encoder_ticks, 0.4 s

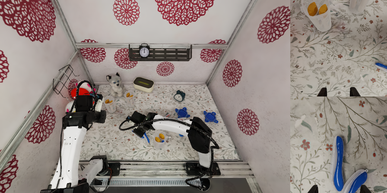R joints 61 114 87 -45 1 4, 219 94 89, 19 28 -94, 85 -53 1, 44. L joints 3 57 68 -66 7 10, 241 302 263, 57 -8 -82, -14 -99 -1, 26. Camera -130 53 879, 64 0 -77, 0 -100 0
2737,3348,3043,1531,2057,2089,44,2085,2697,2817,1292,2128,2161,26

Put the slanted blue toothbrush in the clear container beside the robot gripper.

2737,3389,3017,1616,2051,2091,45,2085,2697,2817,1292,2129,2161,25
